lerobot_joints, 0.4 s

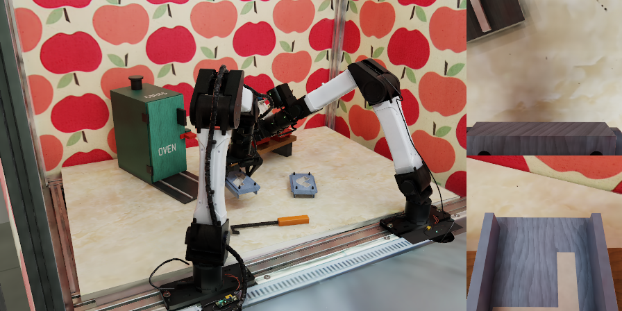R joints 22 118 81 3 3 1, 536 -95 109, 78 26 -57, 32 -95 1, 78. L joints -39 105 79 -52 -10 -38, 317 84 78, 26 0 -97, 0 -100 0, 78. Camera -699 577 632, 83 -40 -40, -43 -90 0
{"right_j1.pos": 22.1, "right_j2.pos": 118.0, "right_j3.pos": 80.9, "right_j4.pos": 2.7, "right_j5.pos": 2.8, "right_j6.pos": 1.3, "right_grip.pos": 83, "left_j1.pos": -38.9, "left_j2.pos": 104.9, "left_j3.pos": 79.0, "left_j4.pos": -52.0, "left_j5.pos": -9.8, "left_j6.pos": -38.1, "left_grip.pos": 83}

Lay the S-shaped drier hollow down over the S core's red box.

{"right_j1.pos": 22.1, "right_j2.pos": 118.2, "right_j3.pos": 81.1, "right_j4.pos": 2.7, "right_j5.pos": 2.7, "right_j6.pos": 1.3, "right_grip.pos": 75, "left_j1.pos": -38.8, "left_j2.pos": 104.8, "left_j3.pos": 78.7, "left_j4.pos": -51.5, "left_j5.pos": -9.4, "left_j6.pos": -38.2, "left_grip.pos": 72}
